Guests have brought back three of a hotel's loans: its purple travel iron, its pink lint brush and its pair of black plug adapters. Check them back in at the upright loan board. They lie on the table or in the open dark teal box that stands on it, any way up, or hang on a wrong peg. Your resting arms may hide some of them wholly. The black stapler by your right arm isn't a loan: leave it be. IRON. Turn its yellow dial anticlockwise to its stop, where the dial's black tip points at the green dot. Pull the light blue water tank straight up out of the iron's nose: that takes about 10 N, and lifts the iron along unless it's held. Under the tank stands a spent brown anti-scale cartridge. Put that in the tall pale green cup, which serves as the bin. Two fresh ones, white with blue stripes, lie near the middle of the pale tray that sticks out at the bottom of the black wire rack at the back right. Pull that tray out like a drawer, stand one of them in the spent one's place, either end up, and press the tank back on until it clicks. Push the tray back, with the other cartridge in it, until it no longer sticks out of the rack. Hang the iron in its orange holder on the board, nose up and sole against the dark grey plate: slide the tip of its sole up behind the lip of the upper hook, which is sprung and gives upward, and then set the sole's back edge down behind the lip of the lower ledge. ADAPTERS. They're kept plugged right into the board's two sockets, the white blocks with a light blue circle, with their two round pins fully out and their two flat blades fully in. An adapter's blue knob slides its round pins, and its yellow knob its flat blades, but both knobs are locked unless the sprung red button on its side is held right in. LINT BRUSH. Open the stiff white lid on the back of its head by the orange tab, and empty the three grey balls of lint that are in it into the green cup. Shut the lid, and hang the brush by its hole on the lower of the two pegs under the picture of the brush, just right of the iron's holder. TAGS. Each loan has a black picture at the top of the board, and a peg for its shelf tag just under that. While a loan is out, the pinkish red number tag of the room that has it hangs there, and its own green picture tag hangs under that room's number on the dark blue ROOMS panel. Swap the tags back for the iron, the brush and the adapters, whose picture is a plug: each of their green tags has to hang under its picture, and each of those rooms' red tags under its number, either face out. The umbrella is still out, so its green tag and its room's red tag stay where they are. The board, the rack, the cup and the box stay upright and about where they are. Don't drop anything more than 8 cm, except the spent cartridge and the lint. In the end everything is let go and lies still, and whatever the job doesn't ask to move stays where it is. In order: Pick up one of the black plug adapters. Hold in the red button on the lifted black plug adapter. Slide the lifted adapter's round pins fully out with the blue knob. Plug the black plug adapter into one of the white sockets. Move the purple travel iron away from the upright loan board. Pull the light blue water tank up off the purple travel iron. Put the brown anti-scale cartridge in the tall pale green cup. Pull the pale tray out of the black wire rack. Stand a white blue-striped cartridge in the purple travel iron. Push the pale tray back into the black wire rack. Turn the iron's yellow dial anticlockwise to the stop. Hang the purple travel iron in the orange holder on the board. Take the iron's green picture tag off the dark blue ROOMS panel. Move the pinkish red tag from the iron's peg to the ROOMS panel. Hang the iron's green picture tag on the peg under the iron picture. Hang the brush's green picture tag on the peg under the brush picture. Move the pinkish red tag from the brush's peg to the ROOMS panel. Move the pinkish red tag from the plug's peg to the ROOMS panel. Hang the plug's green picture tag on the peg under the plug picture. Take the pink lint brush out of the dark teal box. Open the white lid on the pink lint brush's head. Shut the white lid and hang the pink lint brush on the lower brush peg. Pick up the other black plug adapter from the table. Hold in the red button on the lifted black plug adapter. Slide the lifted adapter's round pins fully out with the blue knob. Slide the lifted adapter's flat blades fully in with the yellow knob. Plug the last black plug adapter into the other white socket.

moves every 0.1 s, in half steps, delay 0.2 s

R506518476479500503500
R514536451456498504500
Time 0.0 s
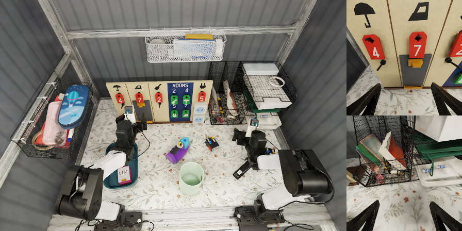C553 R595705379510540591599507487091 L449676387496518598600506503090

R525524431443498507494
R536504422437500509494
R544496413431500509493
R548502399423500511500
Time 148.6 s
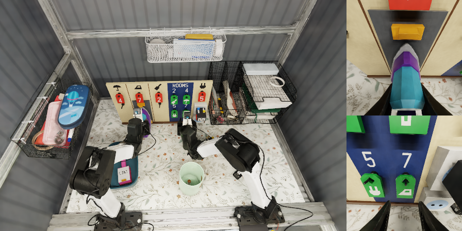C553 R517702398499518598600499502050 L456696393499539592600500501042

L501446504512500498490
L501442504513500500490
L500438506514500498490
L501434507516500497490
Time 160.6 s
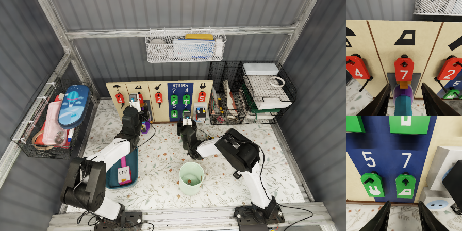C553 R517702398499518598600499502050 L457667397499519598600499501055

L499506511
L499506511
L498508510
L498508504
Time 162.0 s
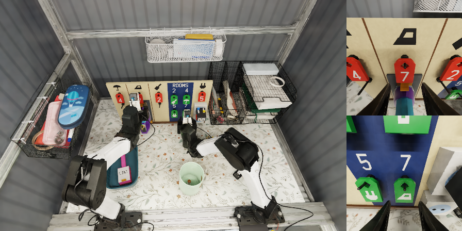C553 R517702403500518598600500500050 L457668398499519598600500501055

R496514514 L498502525505500503500
R495512507 L499500535507500502500
R497508505499498498491 L499490535507500499500
R497504505500498500491 L499486527507500499500
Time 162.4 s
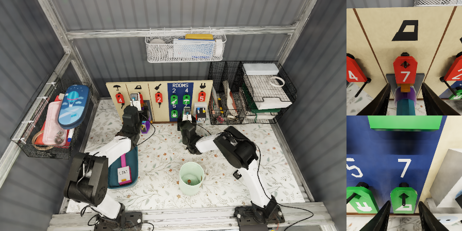C553 R517703405501518598600500499050 L456671401499521598600503501055

R495504504500498500460 L500482516507500499493
R497504505500500500460 L501482507507500499493
R497504505500500500466 L501486504507500499500
R498504504500500500466 L501488502506500498500
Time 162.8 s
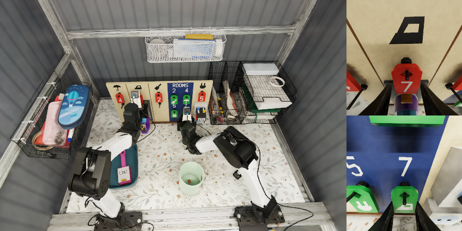C553 R517703406500518598600500500035 L456671405499520598600503501049

R498504501499500498466 L501488502506500498500
R500504500 L501488502
R500504500 L501490502504500499493
R499504498 L501492502504500499493
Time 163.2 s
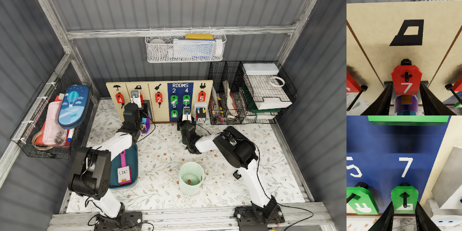C553 R517703406500518598600500500035 L456670405499519598600503501049

R500498497 L500496500502500499460
R502494493500502500490 L500500500502500499460
R502490475 L500502500500500500466
R504488455 L500504500500500500466
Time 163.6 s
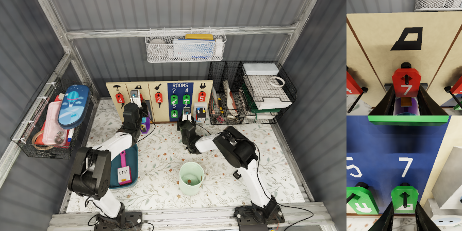C553 R517703406500518598600500500035 L456669405499518598600502501036

R506478442497502497490 L500502494497500500466
R504468431493502495490 L499496490
R495450444492504494490 L500492469
R488428461493504495490 L498486449500498500490
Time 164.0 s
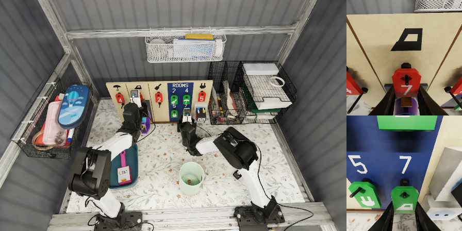C553 R517702401500519598600499500035 L456669405499517599600502501036

R485402470496506498490 L506484421502498499490
R486378475501508502490 L512482406506498498490
R483358465503508503490 L552514416509504495490
R482350455501506502490 L584542432510510494490
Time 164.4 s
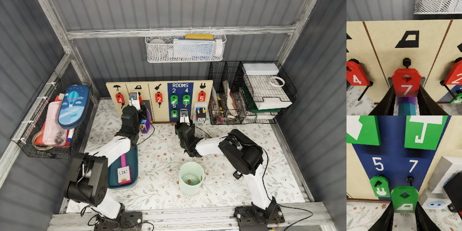C553 R513695396501523597600494501035 L457667396499516599600502500036

R492340454501504502490 L605578466506512495490
R503332458501502504490 L608596495503512495490
R539348493502502506490 L609596515500508497490
R568366524504502507490 L615584518500504497490
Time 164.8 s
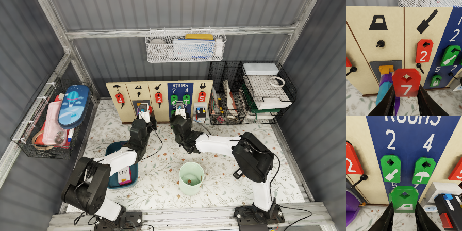C553 R508673392499522597600495502035 L474678389509515598600501490036

R570404533504504507490 L621550515503502495490
R567430532504506505490 L625524517508500494490
R535450510 L616516509508500494490
R512456492504498505490 L609524505505498496490
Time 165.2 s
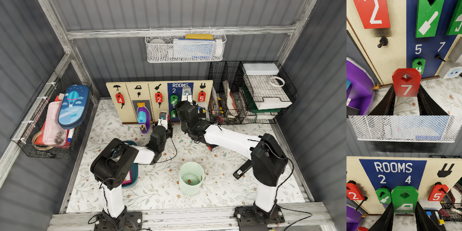C553 R518659398503521598600499497035 L495694392516519597599503483036

R504454486505498506490 L596532505500500497490
R505452488508498506490 L588532511499500498490
R505450488508498506490 L553524526
R507450486509500508490 L523518536
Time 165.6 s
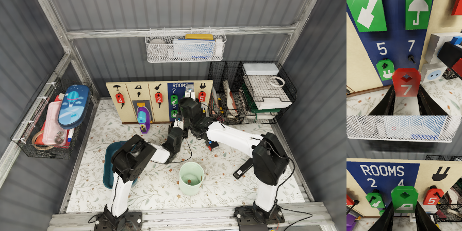C553 R518659399503523597600498498035 L514698393520516597598501479035

R507454489508500506490 L501516526497494503490
R504468492505500506490 L495518512495496504490
R500488494 L491520505495496504490
L493520501495496504490
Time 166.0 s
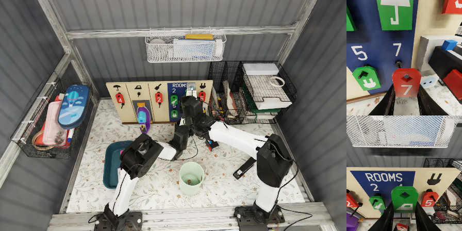C553 R520653397502520598600501498035 L518698397520514597598500479035

R497506500 L493518501495498504490
R498504501 L494516500495498504490
R501504502 L494512500495498504490
R501504502 L494512500
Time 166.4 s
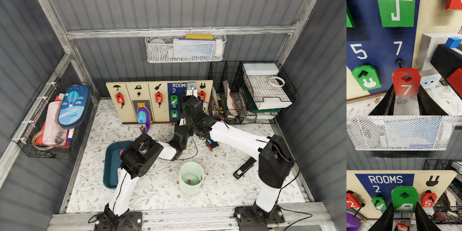C553 R519652397501519598600501499035 L518699398520515597598500480035

R501504502 L494510500
R501504502 L497506500
R501504502 L497504500
R501504502
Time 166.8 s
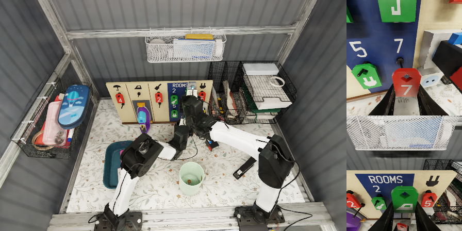C553 R519652397501519598600501499035 L517700398519517597598501480035

R501504502
R501504502
R501504502 L501500504
R501504502 L499502508
R501504502 L499502514
R501504502 L497500518500500497490
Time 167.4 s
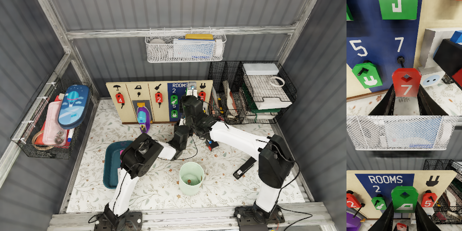C553 R519652397501519598600501499035 L517701398519517597598502481035

R501504502 L502496514
L505494509
L508494504
R498504501 L508494501
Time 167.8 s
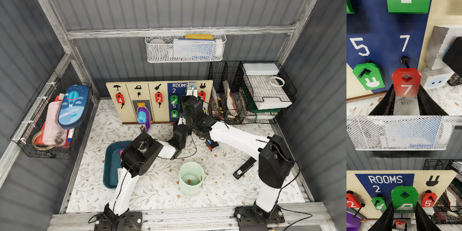C553 R519652397501519598600501498035 L515702400517517597598501482035

L508494501
L507494502
L506496500
L506498500
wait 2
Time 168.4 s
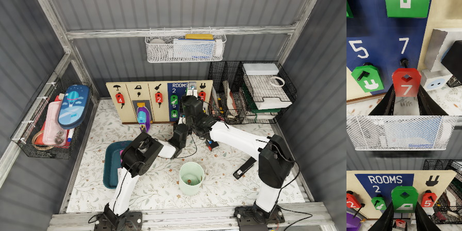C553 R519652397501519598600501498035 L516701400518517597598501482035

hold
hold
hold
hold
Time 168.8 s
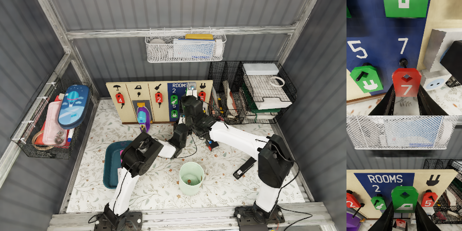C553 R519653397502520598600501498035 L516701400518517597598500481035

L504502502
L507504505
L506504513
L504506517
L501504520
L496502520
L493504514
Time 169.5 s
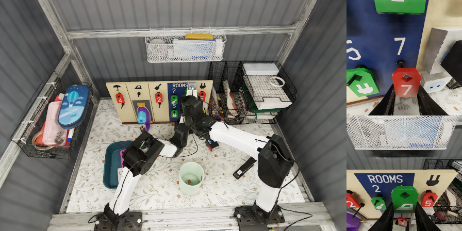C553 R519653397502519598600501498035 L518702403519516597598500481035

L495502507
L497502503
hold
hold
